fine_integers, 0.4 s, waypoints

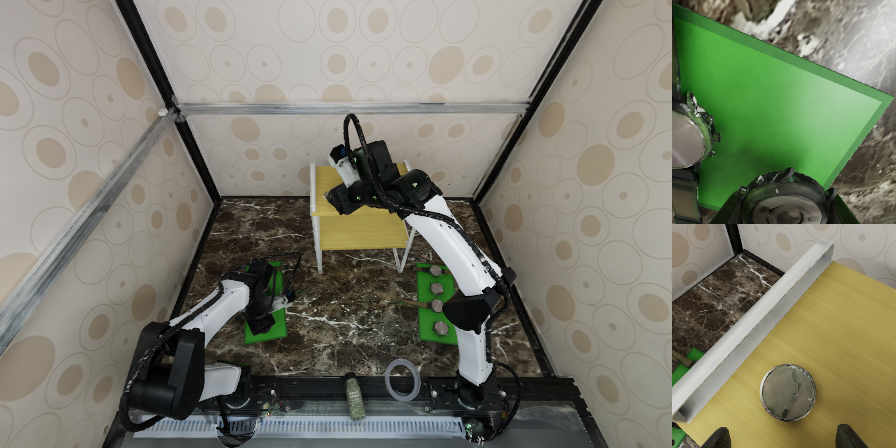R 398 43 376, 60 51 -61, 65 -76 0, 55. L 178 269 44, -2 1 -100, -84 -54 2, 44. Camera -119 53 876, 64 0 -77, 0 -100 1
39804,4332,37590,-24211,-8948,-11855,5546,17771,26941,4403,27499,-15060,-348,4355

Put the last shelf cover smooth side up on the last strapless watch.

41033,5042,36026,-24159,-8913,-11892,5473,17847,26864,2106,27384,-15162,-190,4004
